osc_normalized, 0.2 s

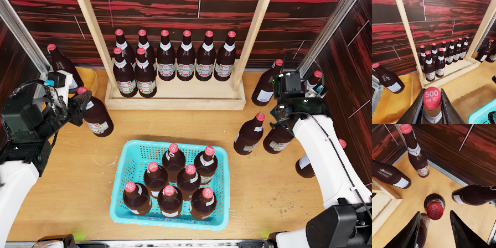R 364 -370 225, 37 -51 -78, -80 -59 0, 56. L 408 254 289, 88 -40 -25, -42 -91 -1, 29. Camera -7 -12 867, 48 -4 -88, -1 -100 3

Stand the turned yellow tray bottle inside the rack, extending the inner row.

[-0.034, 0.048, 0.110, -0.013, -0.008, 0.026, -0.20, 0.079, -0.136, 0.062, -0.013, -0.018, 0.043, 1.00]
